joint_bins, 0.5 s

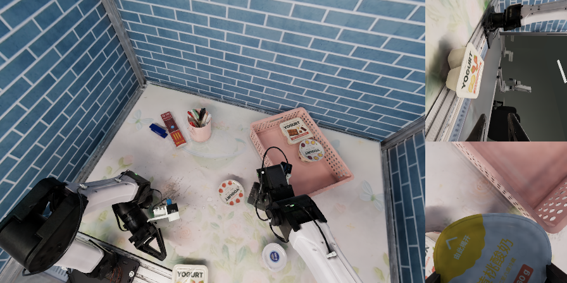R joints 34 99 77 -50 14 34, 341 -133 112, 36 -5 -93, -6 -100 3, 87. L joints -10 100 38 -87 69 61, 90 127 119, -47 -86 -18, -9 -16 98, 26. Camera 153 -2 752, 45 15 -88, 32 -95 0

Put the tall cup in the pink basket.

77 141 204 90 91 36 126 128 128 128 128 128 128 73
